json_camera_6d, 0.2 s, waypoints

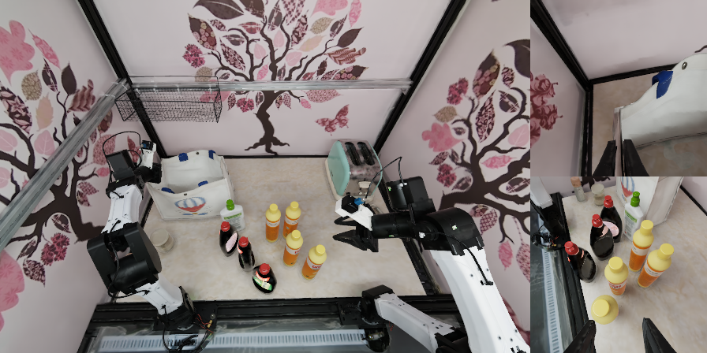R 199 144 576, -73 24 64, 31 -72 62, 44. L -421 -40 836, 1 -34 94, 98 18 5, 6. Camera 856, 0 -64 -76
{"right": {"position": [0.199, 0.144, 0.576], "rotation": [-0.614, -0.651, -0.447, 0.311, -0.720, 0.620], "gripper": 0.044}, "left": {"position": [-0.421, -0.040, 0.836], "rotation": [0.181, -0.926, -0.333, 0.983, 0.175, 0.048], "gripper": 0.006}}

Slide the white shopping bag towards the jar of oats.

{"right": {"position": [0.199, 0.144, 0.576], "rotation": [-0.614, -0.651, -0.446, 0.311, -0.719, 0.622], "gripper": 0.045}, "left": {"position": [-0.421, -0.039, 0.834], "rotation": [0.191, -0.921, -0.341, 0.981, 0.190, 0.037], "gripper": 0.002}}
